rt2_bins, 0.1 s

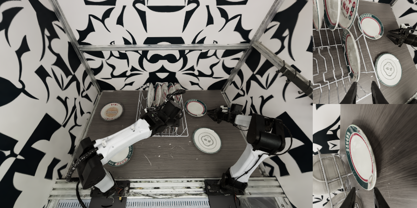R 459 -341 57, 64 54 -54, -42 -34 -84, 25. L 307 -50 221, 53 -48 -70, -29 -88 38, 21. Camera -53 68 803, 63 -1 -78, -1 -100 1

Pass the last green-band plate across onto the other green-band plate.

0 128 128 128 128 128 128 180 129 127 125 128 128 128 194
